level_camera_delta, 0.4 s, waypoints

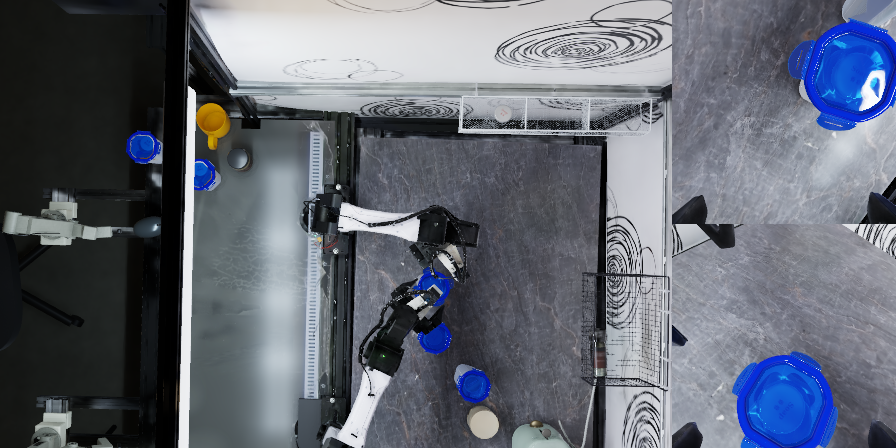R 215 1804 -152, 59 62 52, 70 -7 -72, 93. L 248 1798 -34, 18 94 -29, -84 -1 -54, 94. Camera 2016, -1 100 2, 100 1 0

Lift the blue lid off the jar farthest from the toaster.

R512512497470478530501 L503485530498463498501
